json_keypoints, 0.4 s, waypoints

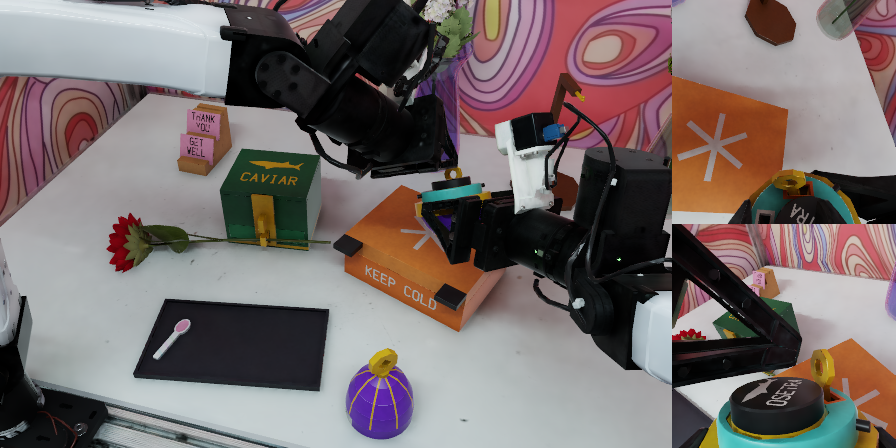R 262 -135 188, 63 74 -24, 69 -68 -25, 80. L 288 -101 225, 59 -49 -64, -23 -86 45, 30. Camera -243 -130 566, 74 20 -64, 26 -97 0
{"right": {"points": [185.9, -223.6, 216.8, 226.9, -101.3, 200.7, 296.4, -169.0, 175.1]}, "left": {"points": [217.9, -41.6, 302.1, 282.6, -122.4, 236.4, 294.1, -79.3, 213.8]}}

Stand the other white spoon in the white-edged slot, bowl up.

{"right": {"points": [186.1, -223.6, 217.3, 241.3, -115.0, 196.4, 282.6, -155.2, 181.3]}, "left": {"points": [209.7, 52.3, 295.3, 237.8, -14.5, 195.9, 245.8, 35.9, 178.9]}}
